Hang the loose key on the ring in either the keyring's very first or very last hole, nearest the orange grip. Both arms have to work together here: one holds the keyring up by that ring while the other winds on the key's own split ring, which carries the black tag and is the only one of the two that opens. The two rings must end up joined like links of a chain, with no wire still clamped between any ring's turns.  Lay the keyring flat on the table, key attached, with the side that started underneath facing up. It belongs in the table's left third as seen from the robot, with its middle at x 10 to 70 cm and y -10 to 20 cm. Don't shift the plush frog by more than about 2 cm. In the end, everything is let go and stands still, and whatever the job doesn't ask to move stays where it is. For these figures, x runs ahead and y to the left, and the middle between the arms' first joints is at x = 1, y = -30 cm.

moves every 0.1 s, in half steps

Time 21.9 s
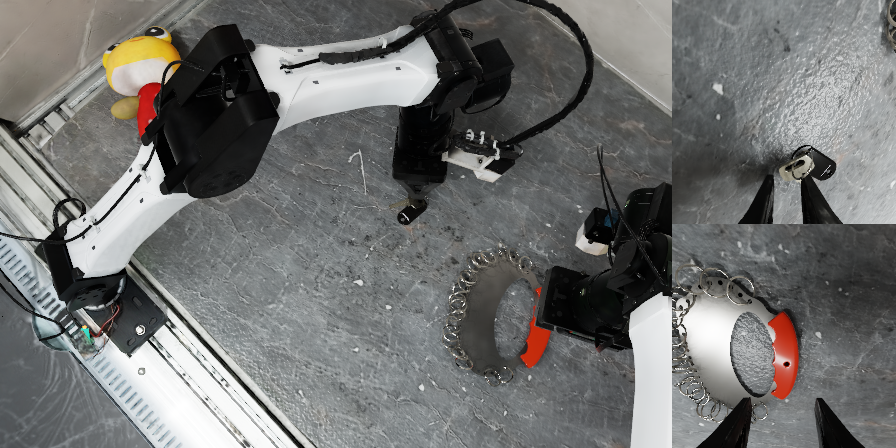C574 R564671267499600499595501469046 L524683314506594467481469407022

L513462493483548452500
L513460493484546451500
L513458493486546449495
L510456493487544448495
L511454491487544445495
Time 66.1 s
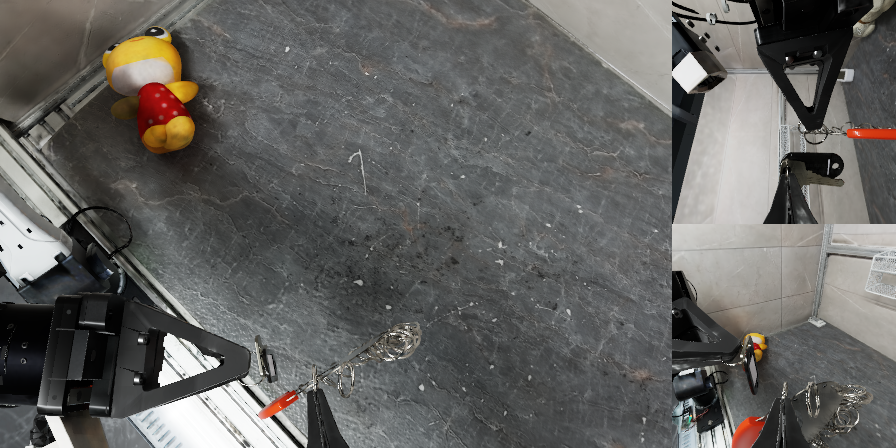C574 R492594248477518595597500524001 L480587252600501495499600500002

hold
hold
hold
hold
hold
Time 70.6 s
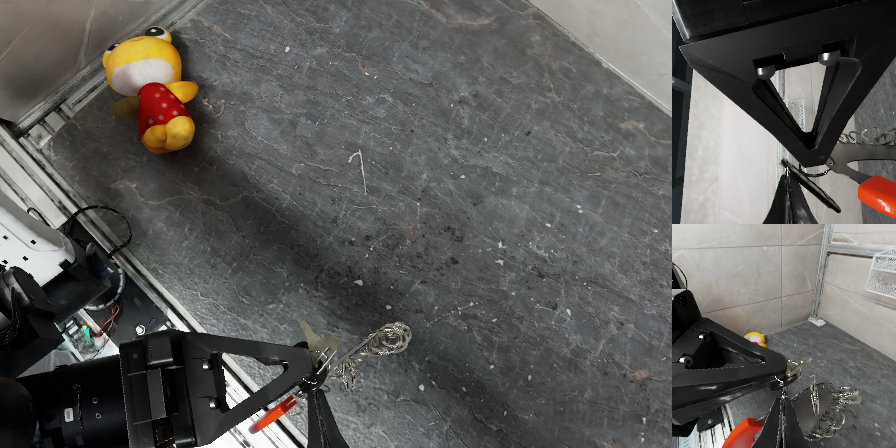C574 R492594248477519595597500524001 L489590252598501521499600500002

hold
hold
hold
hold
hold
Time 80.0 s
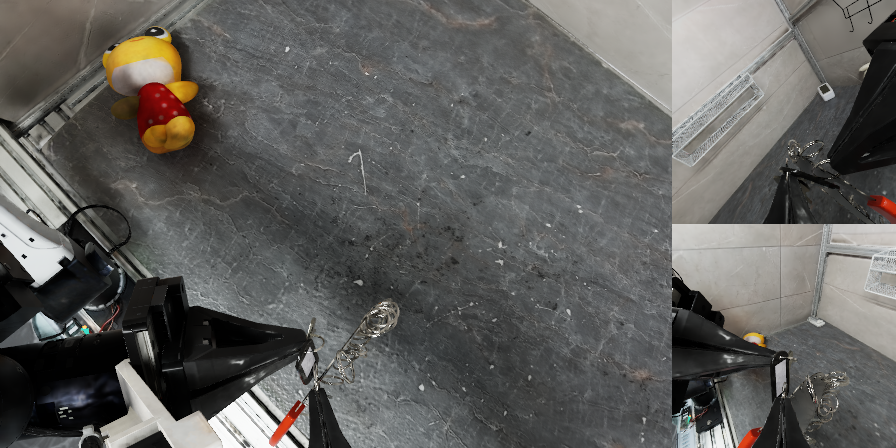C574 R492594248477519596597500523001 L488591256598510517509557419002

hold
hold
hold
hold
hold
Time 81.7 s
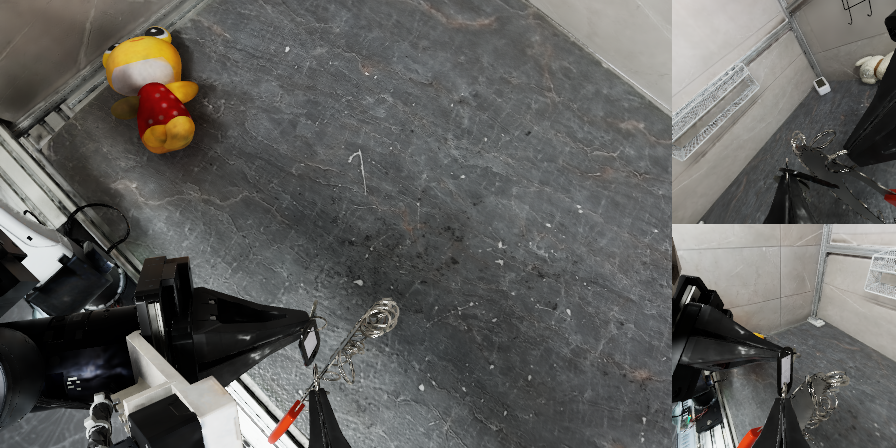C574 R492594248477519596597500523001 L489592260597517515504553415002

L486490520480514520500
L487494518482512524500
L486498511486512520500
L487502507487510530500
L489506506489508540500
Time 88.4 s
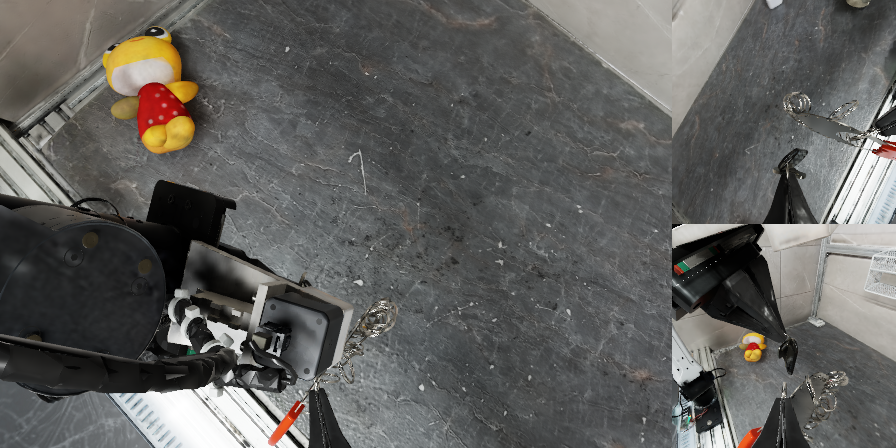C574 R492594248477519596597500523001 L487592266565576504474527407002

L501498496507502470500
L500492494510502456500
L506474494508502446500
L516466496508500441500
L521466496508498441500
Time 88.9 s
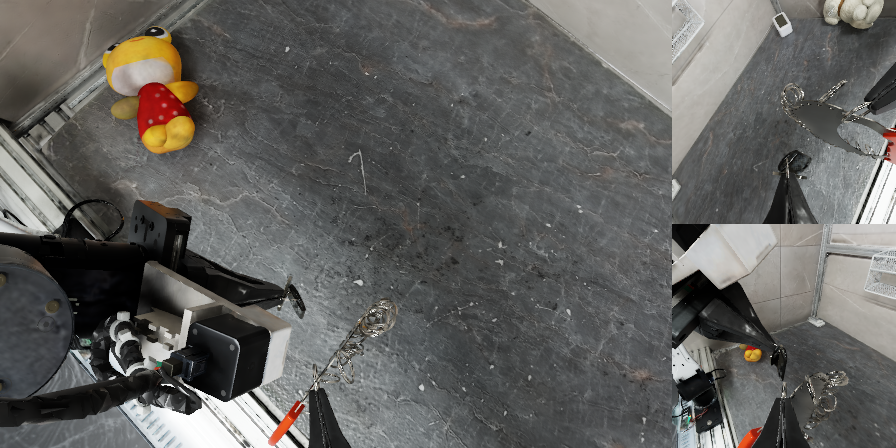C574 R492594248477519596597500523001 L484596265579561506478536409002

L524466493511498441500
L523462491511498441500
L520460491515496442500
L518458490518496442500
L518458487524494445500
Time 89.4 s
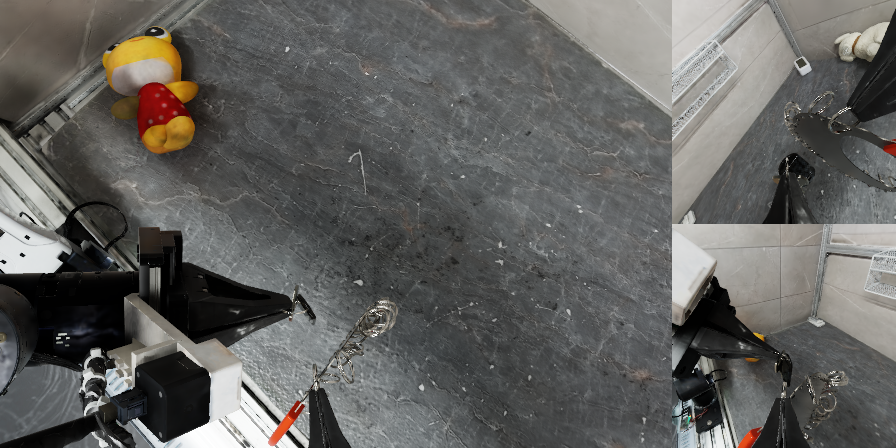C574 R492594248477519596597500523001 L485597263594534509490550414002

L517458486528492449500
L514456483532490453500
L513456482535490456500
L508458483539490466500
L507458484541490473500
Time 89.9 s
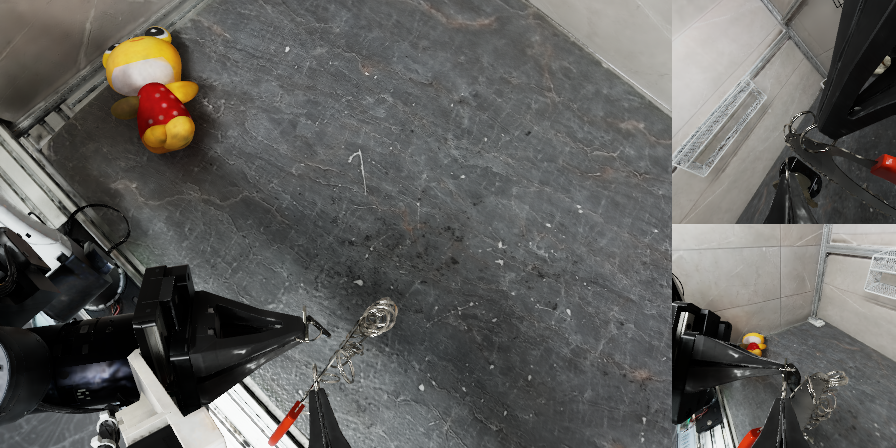C574 R492594248477519596597500523001 L488596258599506516507571430002

L504462487530492481500
L506474486530496493500
L504482484534498500500
L504488482533500504500
L506492477535500507500
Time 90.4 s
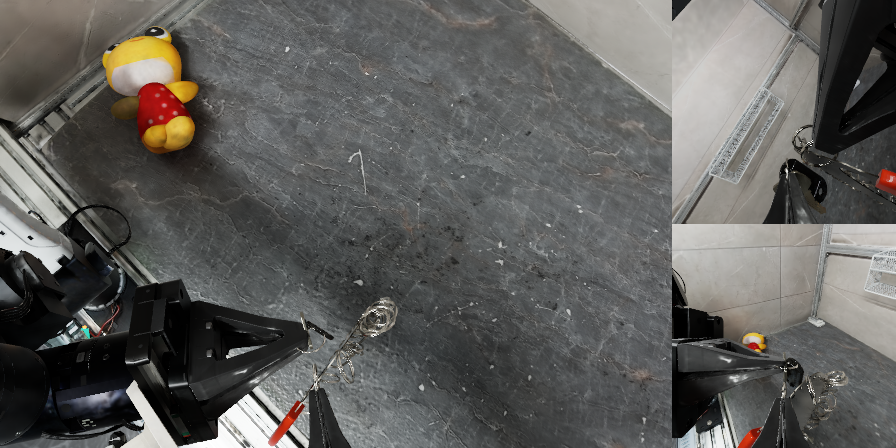C574 R492594248477519596597500523001 L489594257598499521512583446002

L506490475537500508500
L506486477533500507500
L503480483520502503500
L503482483513504501500
L503484486506506500500
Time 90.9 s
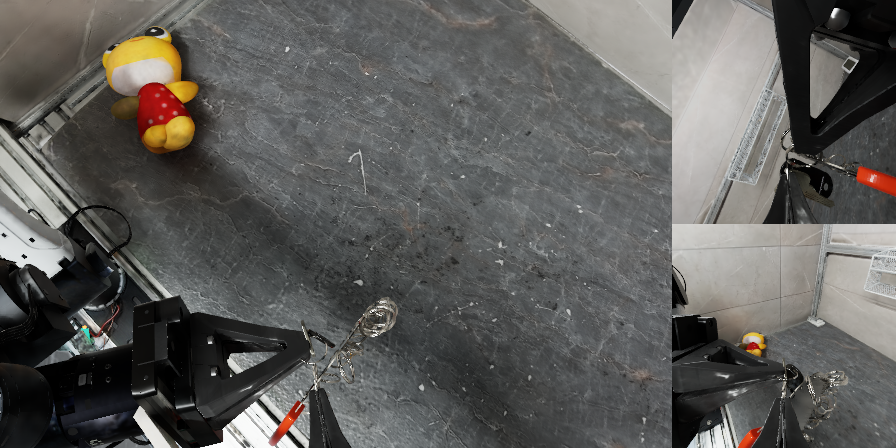C574 R492594248477519596597500523001 L489594255597500523509591459002

L504484484504506499500
L504484484501506499500
L504484484501506499500
L503486486500506497500
L503492489
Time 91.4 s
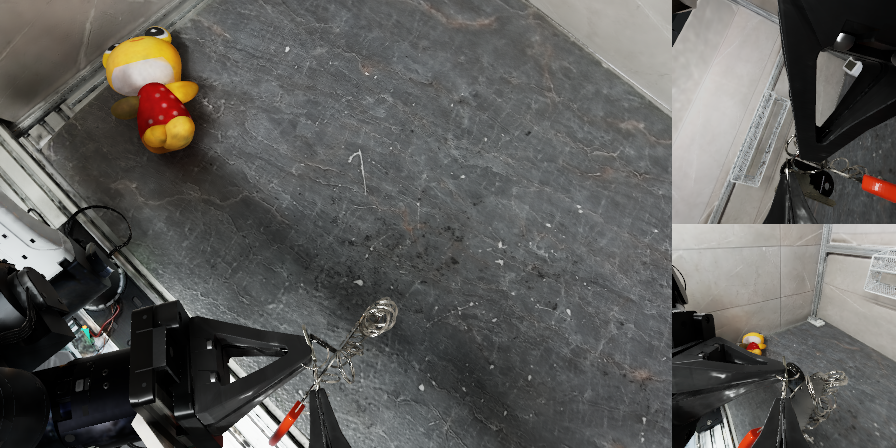C574 R492594248477519596597500523001 L489593254597500523510591460002

L500496492
L501496493
L501498493
L500498494
L500500494
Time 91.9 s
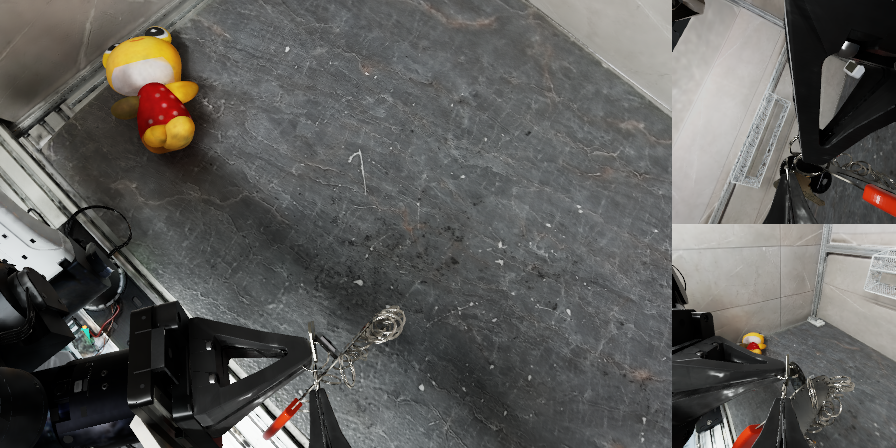C574 R492594248477519596597500523001 L489592254597499522510591460002

L500500494
L500502494
L500502494
L501502496
hold
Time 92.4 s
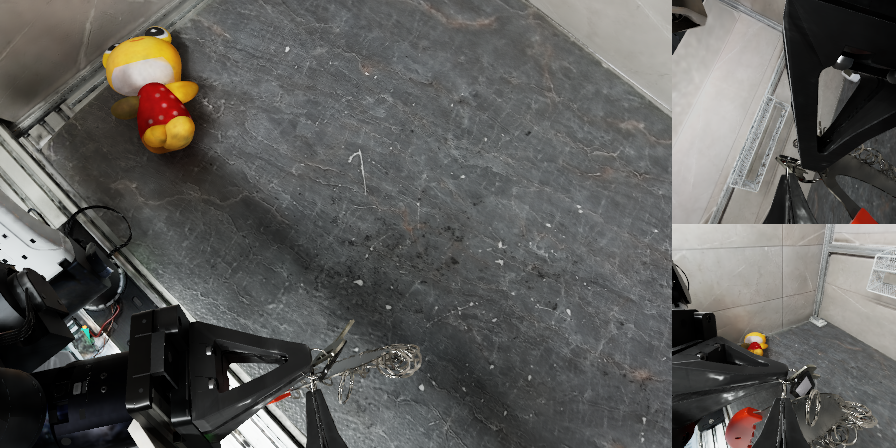C574 R491594248476519595597500524001 L489592253598499520509591460002

L500502503
L500502508
L499502513500494503500
L499502513500494503500
L499502510500494503500
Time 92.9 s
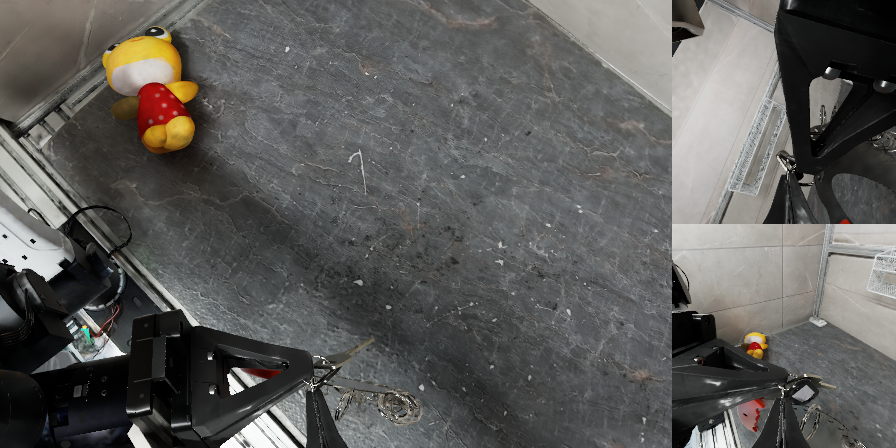C574 R492594248476519595597500524001 L489592252598499518508591460002

L499502510
L499502510
L499502507
L500500506
hold
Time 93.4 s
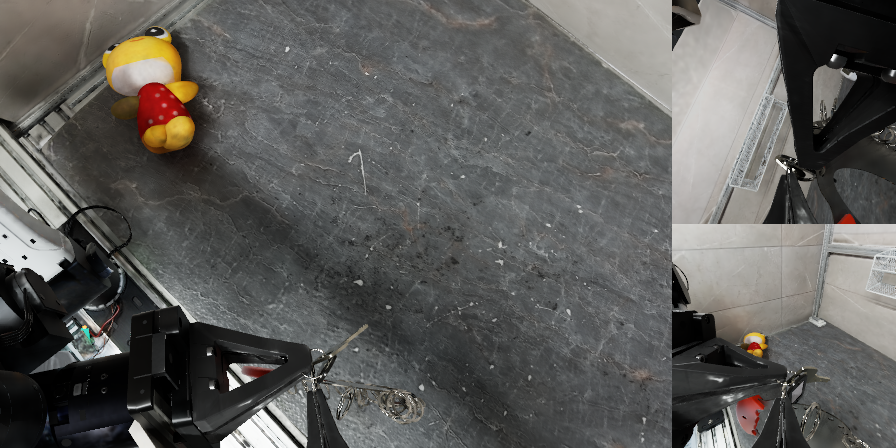C574 R492594248476519595597500524001 L489592253598500520508591460002

hold
hold
hold
hold
hold
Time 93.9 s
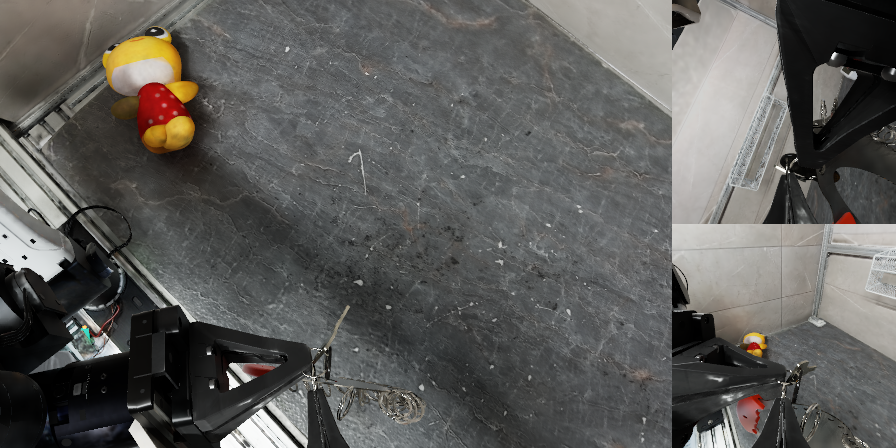C574 R492594248477519595597500524001 L489592253598500521508591460002

hold
hold
hold
hold
hold
hold
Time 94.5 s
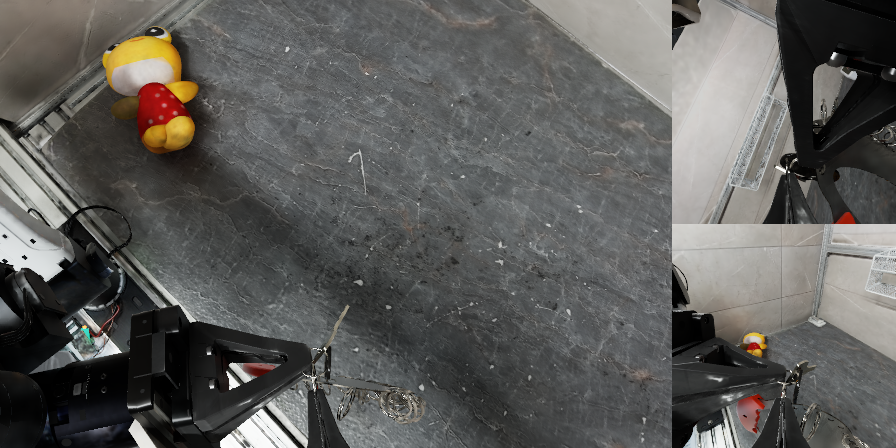C574 R492594248477519595597500524001 L489592253598500521508591460002

hold
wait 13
L497500503
L496502504
L494502506
L494504509
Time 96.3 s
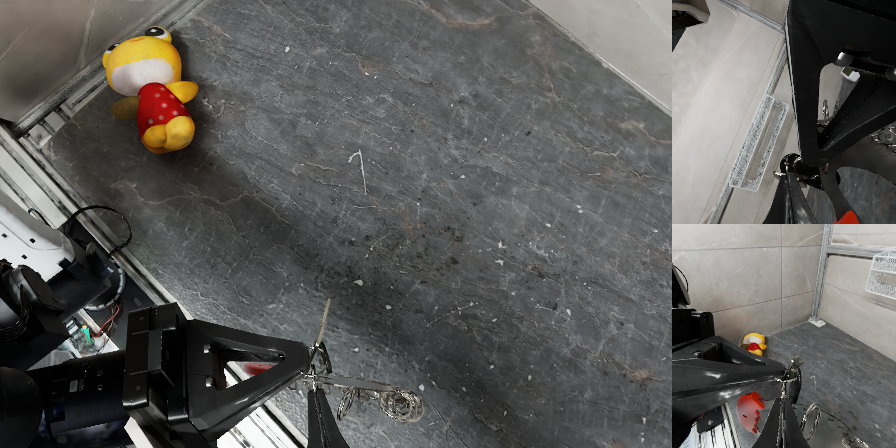C574 R492594248477518595597500524001 L489592254598500520509591459002

L497508506
L499510504
L499512501
L499512501
L499512501
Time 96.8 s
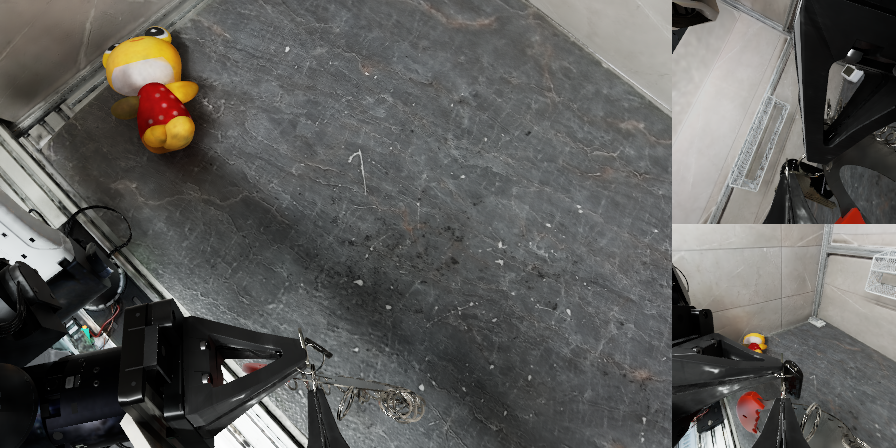C574 R492594248477518595597500524001 L488591254598499520509591459002

L500512503
L500512503
L501510501
L500508500
hold
hold
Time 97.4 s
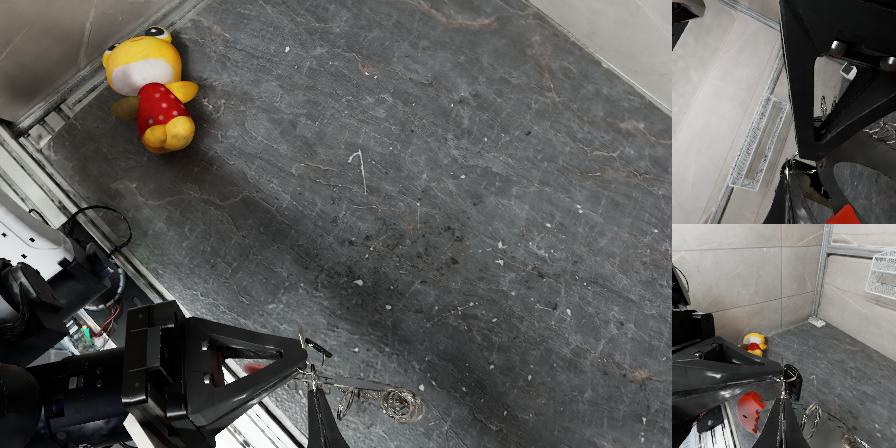C574 R492594248477518595597500524001 L488592254598500520508591460002

hold
hold
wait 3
L501502499500500500507
L501504496
L503506494
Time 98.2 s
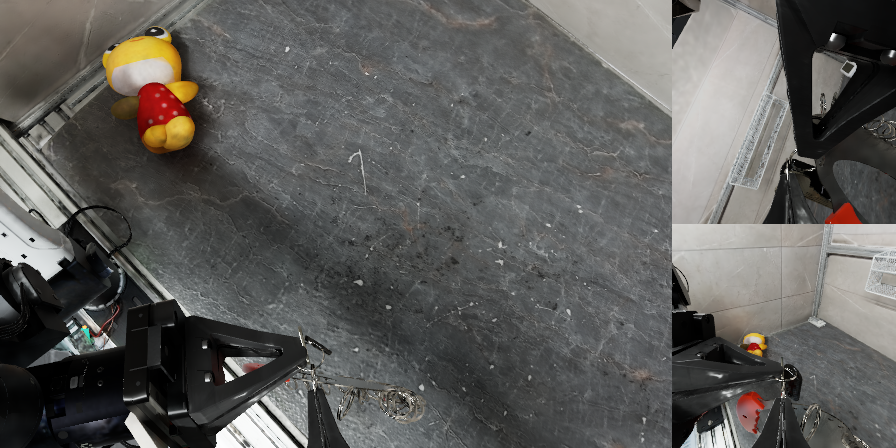C574 R492594248477518595597500524001 L488593254598500521508591460002

L503506491
L503506491
L503506491
L503506491
L503506491
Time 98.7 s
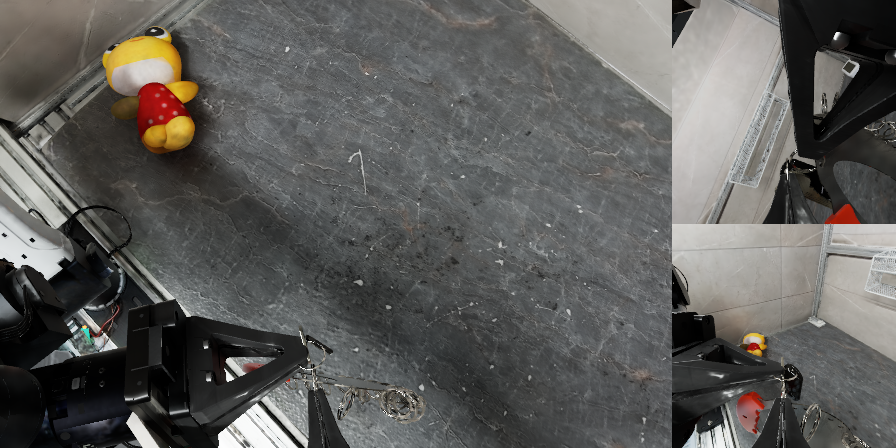C574 R492594248477518596597500523001 L489593254598500522509591459002

L501506493
L501506493
L501504493
L501504493
L500504494
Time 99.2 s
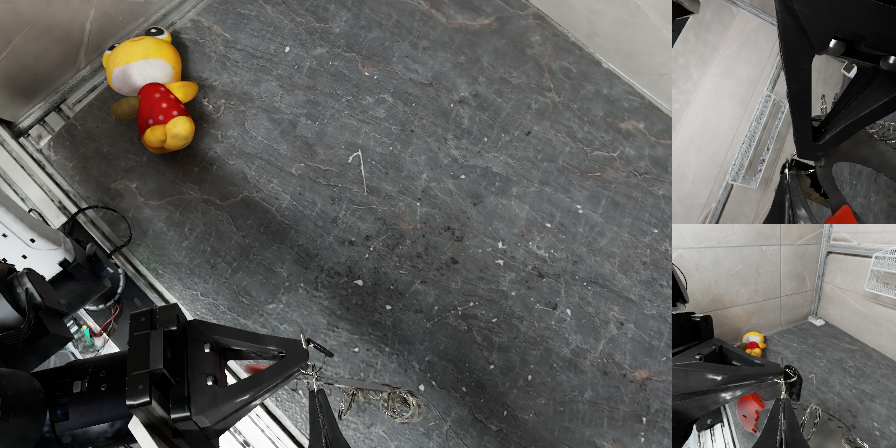C574 R492595248477519595597500523001 L489593254598500522509591459002

hold
hold
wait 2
L499502499501504499500
L497502497503506497500
L494502497501508496500
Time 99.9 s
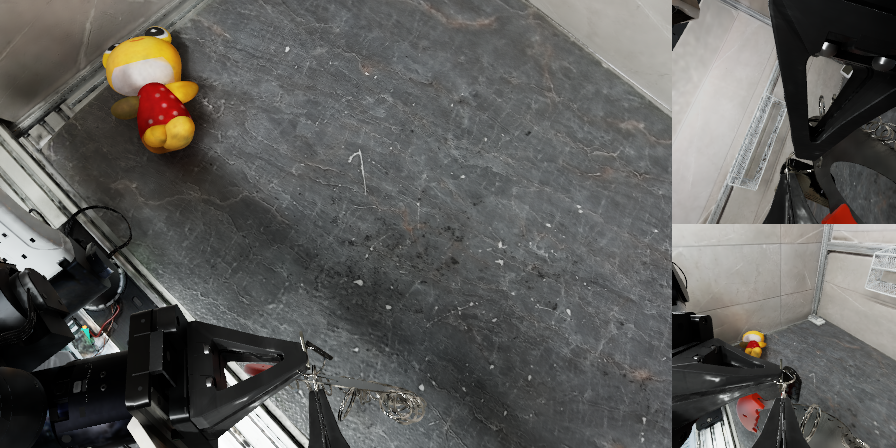C574 R492595248477520595597500523001 L488594253598499520509591460002

R499494501 L493500496501510496500
R499494501 L494498497500508497500
R501494501 L497498497501506499500
R501494501
R501494501
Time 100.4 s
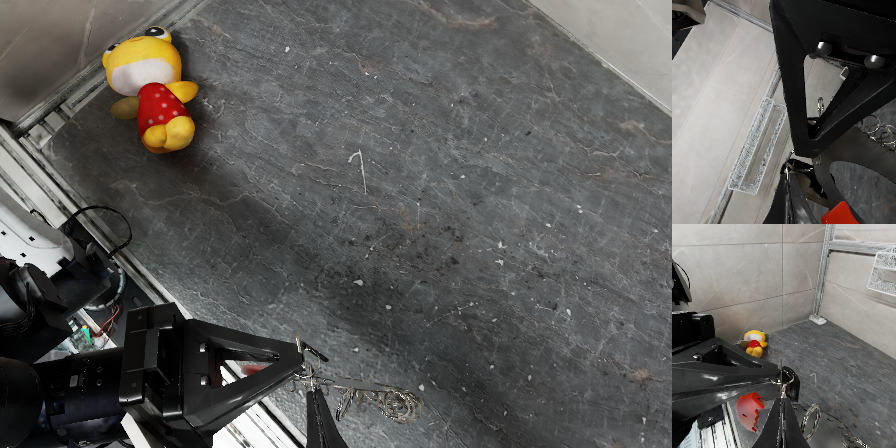C574 R492595248476520595597500524001 L488594253598498517509591460002

R501494501
R501494501
R501494501
R501496501
R503496500
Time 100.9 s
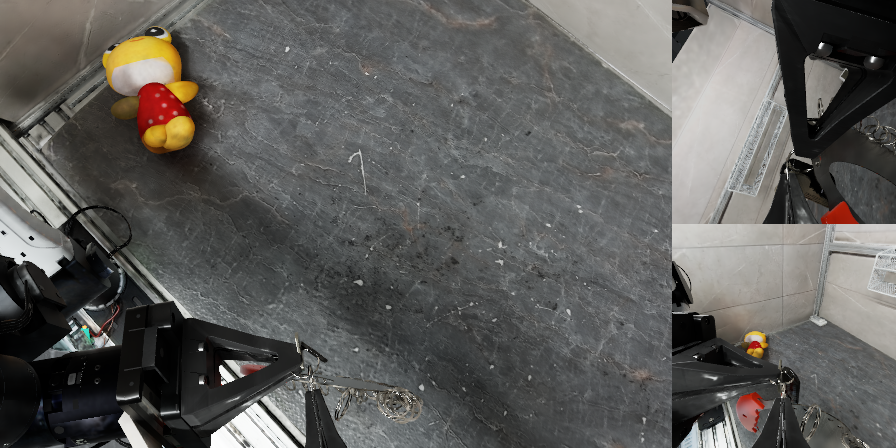C574 R491595248476519595597500525001 L487593253599497516509591460002

R504498501
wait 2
L499502499501504499500
L496502499500508497500
L494504497501510496500
L493504496501510496500
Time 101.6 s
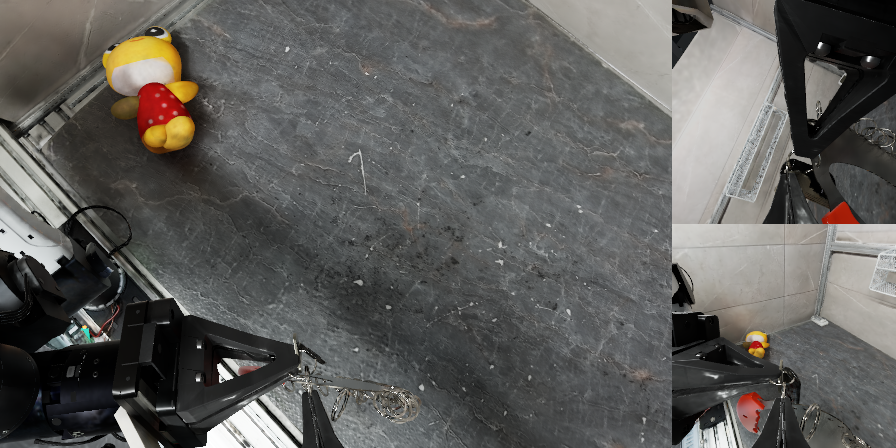C574 R491595248475519595597500525001 L487594253599495512509591459002

R504498501 L494502497503506497500
R506496500
R507496501
R507498501
R507498501
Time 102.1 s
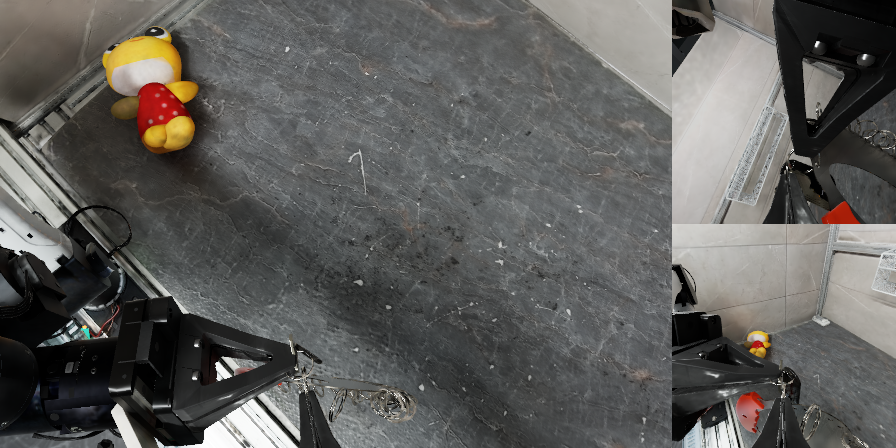C574 R490595248474520595597500526001 L487594253599494511510591460002

R507498501
R507498501
R507498501
R507498501
R507498501
R507498501
R506498500
R506498500
R506498500
R506498500
R506498500 L499502499500504500500
R506498500 L497502497
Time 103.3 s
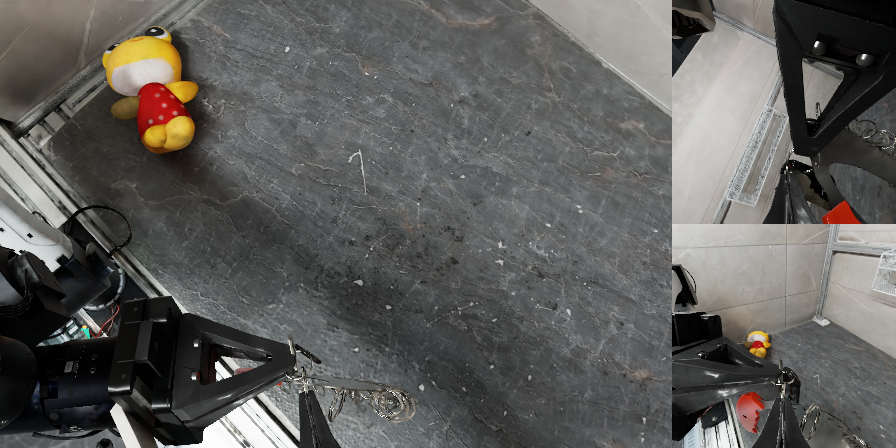C574 R490595247474519595596500526001 L486594253599494510509591460002

R506498500 L494502497501506499500
R507498501 L494502497501506499500
R507498501 L494502497501506499500
R509496503
R511494503
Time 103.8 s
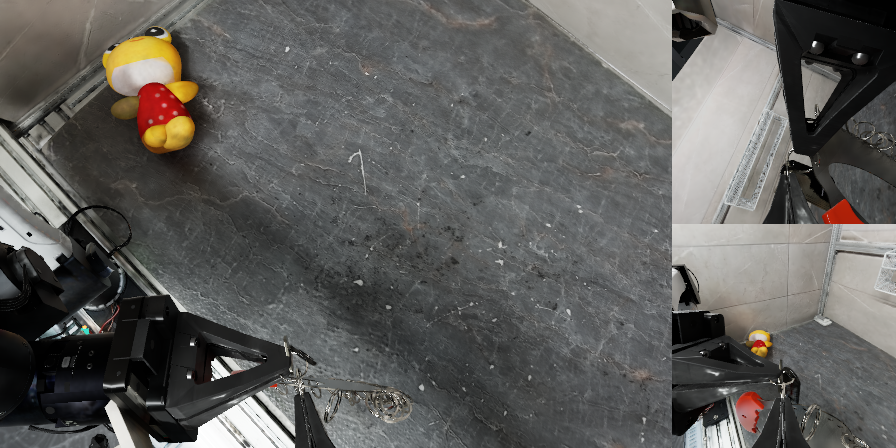C574 R490595247473520594596500527001 L486594253600494508509591460002

R511494503
R511494503
R511494503
R511494503
R511494503
R511494503
R511494503
R511494503
R511494503
R511494503
R511494503 L500500497500504497500
R511494503 L500502497500506497500
R511494503 L500502497501510496500
R511494503 L501504496501510496500
